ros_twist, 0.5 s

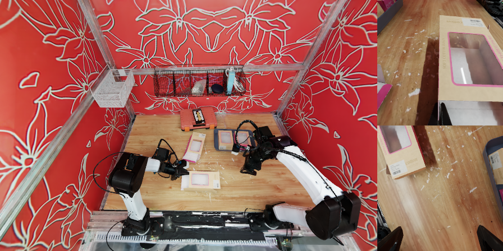R 225 -205 164, 16 37 -91, 91 -41 0, 93. L 250 83 29, -5 -88 -48, -100 6 -1, 1. Camera -135 55 868, 67 1 -74, -3 -100 -4

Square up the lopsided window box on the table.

right_twist: {linear: {x: 0.000, y: 0.000, z: 0.000}, angular: {x: 0.00, y: 0.00, z: 0.00}}
right_gripper: {position: 0.093}
left_twist: {linear: {x: 0.000, y: 0.001, z: 0.000}, angular: {x: 0.00, y: 0.01, z: 0.00}}
left_gripper: {position: 0.000}
